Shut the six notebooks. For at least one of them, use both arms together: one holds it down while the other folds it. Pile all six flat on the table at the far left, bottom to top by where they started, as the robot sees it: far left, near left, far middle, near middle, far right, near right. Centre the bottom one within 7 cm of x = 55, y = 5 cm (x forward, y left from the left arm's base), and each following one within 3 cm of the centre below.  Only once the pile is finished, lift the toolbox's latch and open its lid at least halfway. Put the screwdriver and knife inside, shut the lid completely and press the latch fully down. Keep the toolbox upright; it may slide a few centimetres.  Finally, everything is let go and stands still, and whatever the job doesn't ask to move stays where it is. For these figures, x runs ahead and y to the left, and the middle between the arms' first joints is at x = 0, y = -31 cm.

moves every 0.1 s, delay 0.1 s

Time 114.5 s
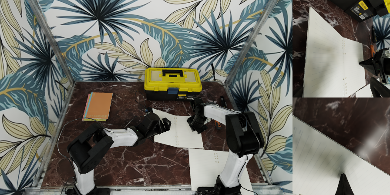C551 R572723368501600506550504413000 L527703366561557555571430493095

R496533486492500501500
R496533486492500501500 L498503499
R496533486492500501500 L498504499
R496533486492500501500 L499503499
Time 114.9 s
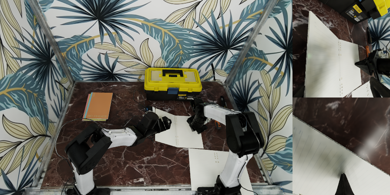C551 R572723368501600506550504413000 L527701367563554556569428492095

R496533486492500501500 L499502499
R496533486492500501500 L499502499
R496533486492500501500 L499502499
R496533486492500501500 L500502499
R496533486493500501500
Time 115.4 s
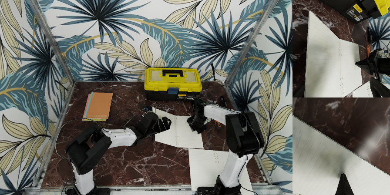C551 R572723368501600506550504413000 L527702367563555556570429492095

R496533486492500501500
R496533486492500501500
R497525489494500501500 L502504509501494501500
R498518492496500501500 L504506519503489501500
R498518492496500501500 L504505518503490501460
R498519492496500501500 L504504516502492500460
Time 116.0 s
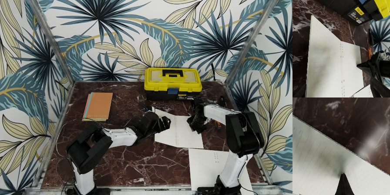C551 R572723368501600506550504413000 L526703369559555559571430493086

R498519492496500501500 L505499509502495498460
R498519492496500501500 L507497508502496497460
R498519492496500501500 L507497507501497497460
R498519492496500501500 L507498505501497498474
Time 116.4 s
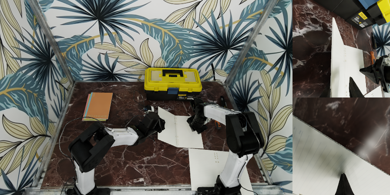C551 R572723368501600506550504413000 L525703371556555562572431495018

R498519492496500501500 L506499504500498498491
R498519491495500501500 L502503501
R498519491495500501500 L502503501
R498519490495500501500 L501503500
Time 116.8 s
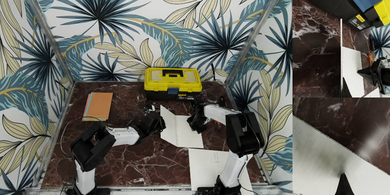C551 R573723368501600507550505413000 L527702372557553563571430495002

R498497493496500500500 L500494500500499501499
R499476497498499500500 L499485500500500503499
R504463497 L496468500500500505499
R508454500 L492452500500500507499
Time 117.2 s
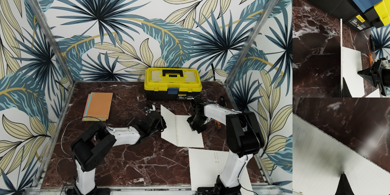C551 R572721368500600506550505413000 L527702372555555563572431496002

R510460483498500496500 L484431499501500510499
R510472464494501491500 L476415499502501512499
R509490438489502484500 L465412498502501515499
R508503421486503478500 L454420496500501518499
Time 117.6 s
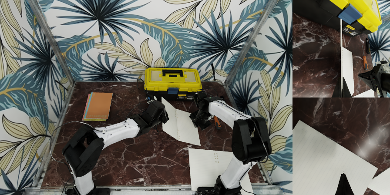C551 R573710365502600507551505414000 L527682374552557564576435496002

R505512412485503475500 L439436496498499522499
R507514415487504474500 L427448496497498525499
R510512432491505477500 L416461495497498529499
R512508447494505480500 L410467493497499531499
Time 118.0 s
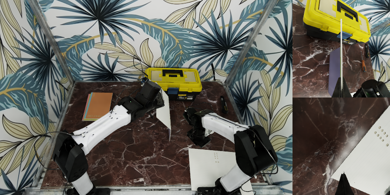C551 R571714341519598493552484416000 L517660377543561567583445496002

R512511471498505485500 L405474494497499533499
R511515486500505490500 L403478495497500534499
R510517495501504493500 L404484500498501533499
R508520499501502494500 L407488505498502532499
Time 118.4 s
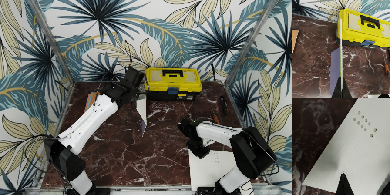C551 R572719328531594486547472416000 L488651382519572567596473501002

R505516500501502496500 L414491518498504529499
R502511501501502497500 L423491529499505526499
R500509502502502499500 L435495544499505522499
R498511503 L444502551497506520499
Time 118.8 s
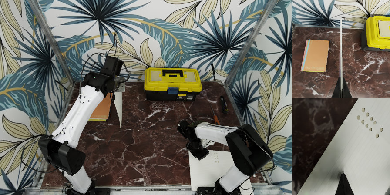C551 R573723328531594486546472416000 L462648392499574568600498504002

R498511502 L455504548496506516499
R499510501 L463500542497506513499
R499510501 L474497528497506509499
R499510501 L481495518497506506499
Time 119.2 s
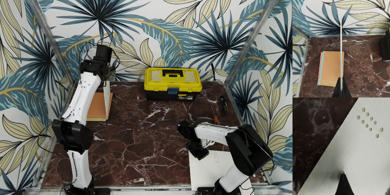C551 R573723328532594486546472416000 L448650411489573567599512503002

R499510501 L488497504497505504499
R499510501 L492499495496504502499
R499510501 L494500490496503501499
R499510501 L495499491497503501499
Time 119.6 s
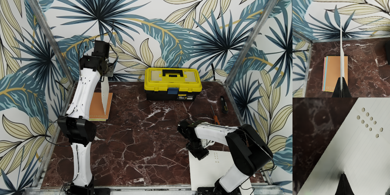C551 R573723328532594486546472416000 L445649416488573568599516501002

R499510501 L495497492498502500499
R499510501 L495497493498502500499
R499510501 L495497493
R499510501 L497496494
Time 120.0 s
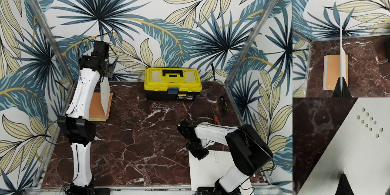C551 R573723328532594486546472416000 L445650415488574566599516499002

R499510501 L499494496
R499510501 L501493497
R499510501 L500493497
R499510501 L500493498
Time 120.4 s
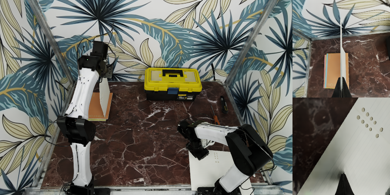C551 R573723328532594486546472416000 L444651415489576564599516498002

R499510501 L500492498
R499510501 L500494499
R499510501 L500497500
R499510501
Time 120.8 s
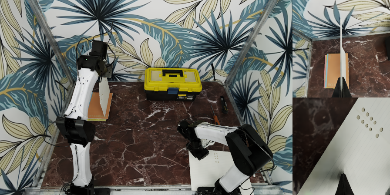C551 R573723328532594486546472416000 L444649414489575565599516498002

R499510501
R499510501
R494511505 L491504501
R489511508 L481509501
R482511513 L470517501500500502499
R475512518502502501500 L463521504501500503499
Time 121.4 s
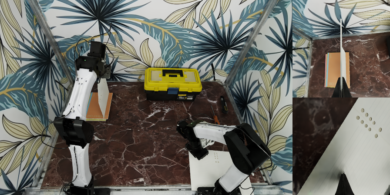C551 R573723328534593484546469417000 L441651413488576564599516499002

R471512522504502503500 L466520507503501503499
R466512525505503505500 L470524509503503503499
R465513526506503506500 L473532509502503504499
R465513525505503505500 L476535509501504504499
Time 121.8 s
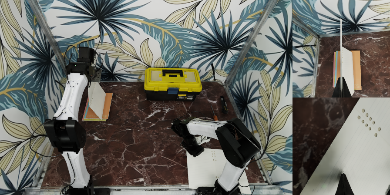C551 R568723332537591483545466418000 L428656412484574565598520502002

R465514524505503505500 L479541508500504504499
R465514523504503505500 L480541508501504505499
R467514522504502504500 L481535507502503506499
R466515522504502504500 L486534508504503508499
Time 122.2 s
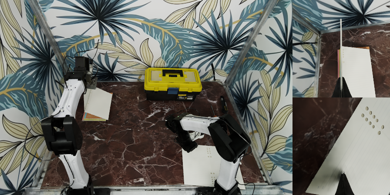C551 R561723337537592484545467417000 L420670412482576563597524499002

R466515522504502504500 L490534509505502509499
R467515520503503504500 L492534508505501510499
R466516520503503504500 L496535508505501514499
R466516521503503503500 L501536508505501517499
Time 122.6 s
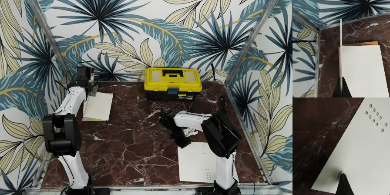C551 R554723343536592485545468417000 L417683411478575563595530497002

R469516518502502503500 L503531508504500517499
R466517519502502502500 L511526509504500520499
R464518520502502502500 L515523509504500524499
R461518522 L513525507502499523499
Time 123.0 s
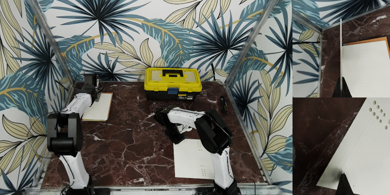C551 R546723349535592485545469416000 L419690412468568566589546497002

R460519523 L510528503499498521499
R467519518 L501523502499497515519
R473520514 L496517501500497510519
R485514506499502499500 L496519500499497506533
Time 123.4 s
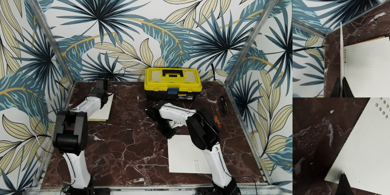C551 R537723355534593486546471416000 L424693414459561568580560495006

R493507501499501498500 L500526498497498504520
R498497498500501497500 L506536496496498503531
R500488497500500496500 L510544496495499502521
R507475494500501498500 L514550495494499502530
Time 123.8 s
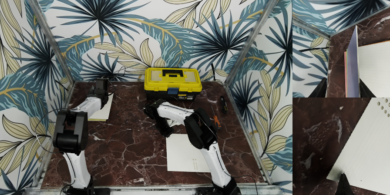C551 R534723358533594487546472416000 L423692415455556570578563500055

R515464491500501498500 L516550495494499501520
R517465489 L511542494495498501511
R529469484500501500500 L509536494497497500516
R539480480500500502500 L507533494497497500515
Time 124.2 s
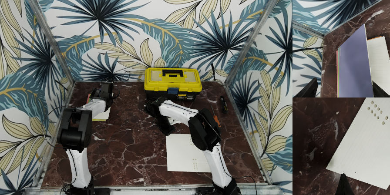C551 R534717357531594489546475415000 L427699415455557569577564497079

R548486478500501504500 L509535495497497500508
R533489490502500505500 L508535494496498500500
R528492494504499507500 L509533493496498500500
R529496492505498507500 L510529493496498501500
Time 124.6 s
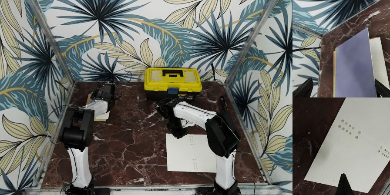C551 R548711351527596488545477414000 L430701415455557569577563498094

R537497485504499508500 L511528493496498501500
R528495492504499506500 L509529493496498501500
R527495494504499507500 L511527494496498501500
R529497492504497507500 L513524494496497501500
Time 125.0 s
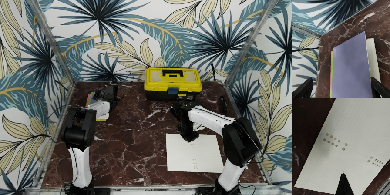C551 R559710346519598491546483413000 L433702415455557569577563498094

R538499485503497508500 L517522494496497501500
R530497490503498506500 L515521495496498501500
R527497492503497506500 L513511491495498501500
R524499492503496506500 L511505487494497501500
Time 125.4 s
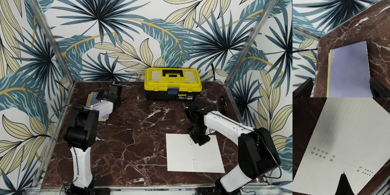C551 R569709343512599495546490412000 L438701415456556570577563498094

R526500488502496506500 L511499485494497501500
R526499490502497505500 L511494485496497501500
R519499493502496505500 L509491486497498501500
R514500494501496504500 L504495489498497501500
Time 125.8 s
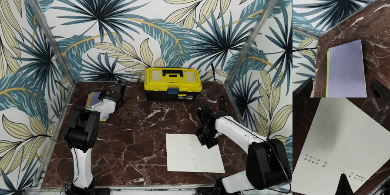C551 R577709339505600497547495412000 L442699413455558568577563497094

R512500494501496503500 L501501492498497501500
R510500495501497502500 L500507494497497501500
R509500495501497502500 L500509494497498501500
R509500495 L501508495497498501500
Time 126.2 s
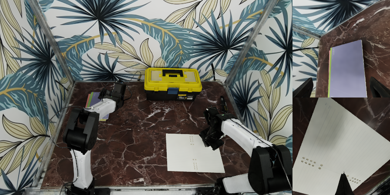C551 R581709338502600499549498413000 L442697412455558568577563497094

R509500495501498502500 L501508495498498501500
R509500495 L501508496
R506500496 L501507497
R503500497 L500507498
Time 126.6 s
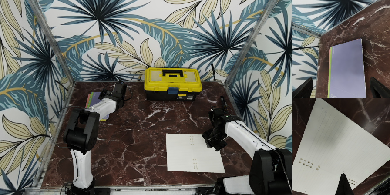C551 R584709337500600500550500413000 L442697411454558567577564498094

R501500498 L499507498
R502500498 L499506499
R502500498 L500506499
R501500499 L500506499
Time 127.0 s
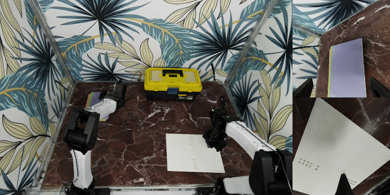C551 R584709337499600500551500414000 L442697411453558567577564499094

L500506499
L500505499
L500504499
L500502499
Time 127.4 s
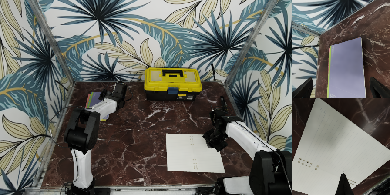C551 R584709337499600500551500414000 L442698411453558566577564498094

hold
hold
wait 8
L510502492498500497500
L521504484496499494500
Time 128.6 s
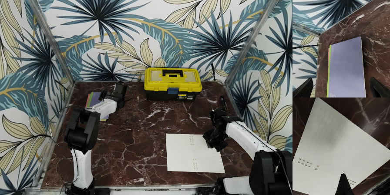C551 R584709337499600500551500414000 L442698410453559566577564498094

L540508468492497489500
L553509456490496485500
L560506450488494482500
L561503448488493480500
